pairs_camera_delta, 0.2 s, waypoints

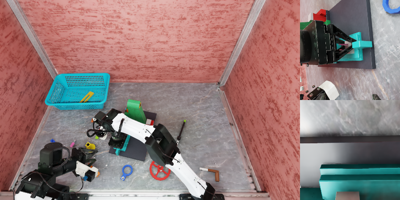R -151 233 892, 4 64 77, 24 -75 61, 29. L -250 250 761, 65 -6 76, -22 94 26, 45. Camera 882, 1 -63 -78

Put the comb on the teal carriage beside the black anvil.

R: position x=+0 y=-18 z=-24 rotation rx=+0.0 ry=+0.0 rz=+0.0 grip=+1 | L: grip=-1
